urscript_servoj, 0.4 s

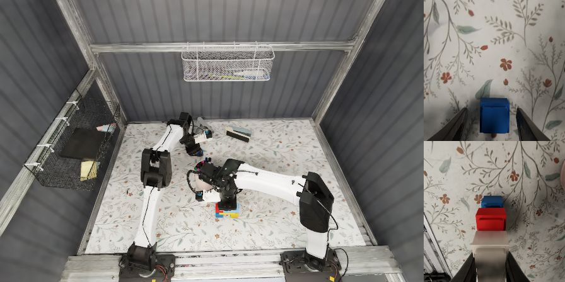R joints 58 110 91 -71 1 -28, 188 4 102, -1 -1 -100, 100 -5 -1, 31. L joints -13 147 132 -62 24 60, 518 120 26, 10 -43 -90, -97 -24 1, 55. Camera -128 60 889, 63 -1 -77, -3 -100 -1
servoj([1.0075, 1.9224, 1.5964, -1.2456, 0.0097, -0.4969]) # right
rq_move(169) # right
servoj([-0.2187, 2.5734, 2.3075, -1.0744, 0.4120, 1.0527]) # left
rq_move(102) # left

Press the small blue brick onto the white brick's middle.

rq_move(206) # right
servoj([-0.2149, 2.5847, 2.2892, -1.0577, 0.4296, 1.0700]) # left
rq_move(104) # left
